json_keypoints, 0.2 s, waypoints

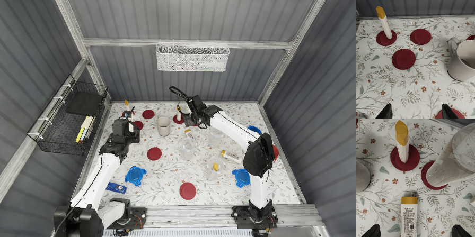R 450 -28 181, 59 13 -80, 32 -94 8, 70. L 353 283 210, 81 -1 -59, -2 -100 0, 51. Camera -125 66 893, 63 -2 -78, -1 -100 1
{"right": {"points": [379.5, -44.3, 276.3, 435.3, 14.4, 176.9, 464.6, -70.7, 184.1]}, "left": {"points": [256.1, 284.3, 280.7, 352.6, 247.5, 210.1, 353.9, 318.2, 210.4]}}

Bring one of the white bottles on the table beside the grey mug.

{"right": {"points": [390.4, -41.7, 230.6, 402.2, 9.3, 113.6, 435.2, -74.3, 115.0]}, "left": {"points": [256.1, 284.3, 280.7, 352.5, 247.3, 210.0, 353.9, 318.4, 210.3]}}
